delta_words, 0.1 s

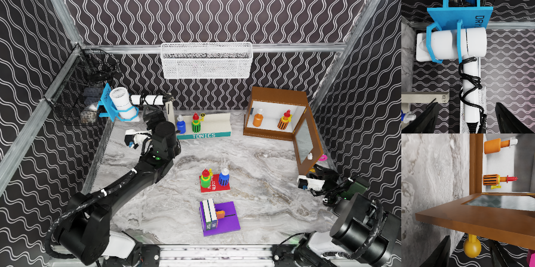R 475 797 430, -13 38 92, 6 -92 39, 48. L -191 557 529, -51 0 86, 0 -100 0, 74. Camera 888, -1 78 62, 100 1 0

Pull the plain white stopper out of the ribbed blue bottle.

R left 1 up 1 near 2 tipaway 0 open 1 L right 0 open 1
